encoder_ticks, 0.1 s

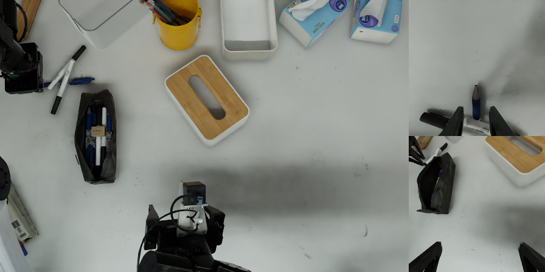R joints 75 93 59 -24 35 66, 189 42 125, 68 28 -68, 11 -95 -28, 88. L joints 7 140 121 -69 1 -90, 474 361 30, 3 -1 -100, 99 12 3, 28. Camera 153 6 868, 23 -2 -97, 0 -100 2
2904,3101,2718,1774,2452,2794,88,2131,3639,3422,1260,2056,1029,28

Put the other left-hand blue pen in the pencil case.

2904,3101,2718,1774,2452,2794,89,2132,3669,3420,1267,2052,1030,28
